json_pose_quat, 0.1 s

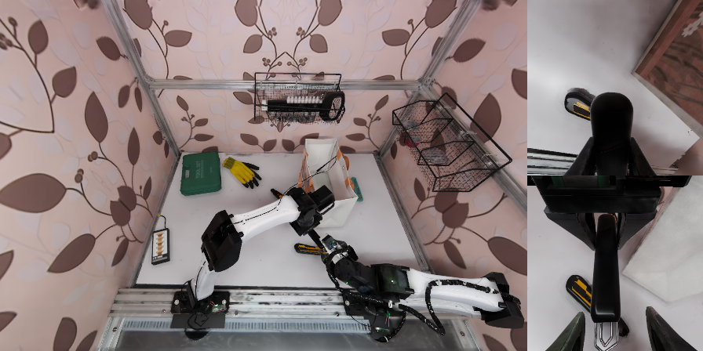R 155 -142 136, 79 34 -51, 54 -79 30, 52. L 233 -81 129, 14 -22 -96, 53 -80 27, 28. Camera -127 76 891, 62 1 -78, 1 -100 -1
{"right": {"position": [0.155, -0.142, 0.136], "rotation": [0.014, -0.807, -0.323, -0.494], "gripper": 0.052}, "left": {"position": [0.233, -0.081, 0.129], "rotation": [0.129, 0.949, 0.285, 0.037], "gripper": 0.028}}

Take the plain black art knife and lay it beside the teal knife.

{"right": {"position": [0.163, -0.122, 0.134], "rotation": [0.038, -0.794, -0.341, -0.501], "gripper": 0.050}, "left": {"gripper": 0.000}}
